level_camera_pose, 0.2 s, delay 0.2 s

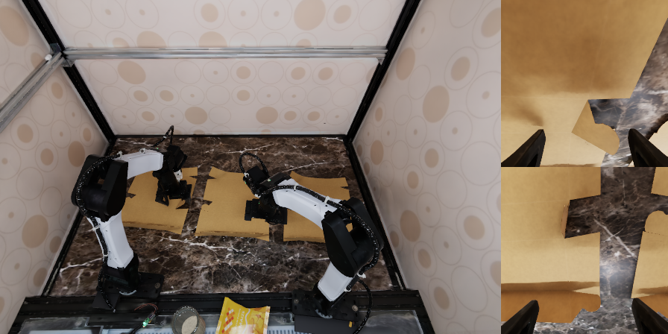R 60 806 414, -3 99 14, 100 4 -8, 93. L -268 859 509, 9 99 -9, 100 -8 4, 81. Camera 887, 1 78 62, 100 -1 0
R515701354497599514600504492093 L433715377509599491600492504081

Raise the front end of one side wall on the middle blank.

R512709354496599514600505494094 L434715379494599491599505489070
